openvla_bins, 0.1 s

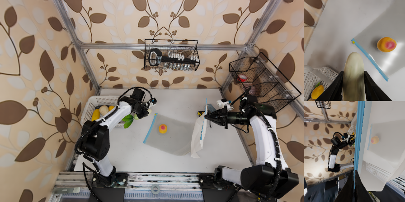R 278 79 664, -86 2 52, 38 70 61, 3. L -48 75 886, 31 28 91, 47 79 -40, 44. Camera 889, 0 -63 -78

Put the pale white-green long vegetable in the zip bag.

128 128 128 128 128 128 0 135 130 129 128 131 131 108
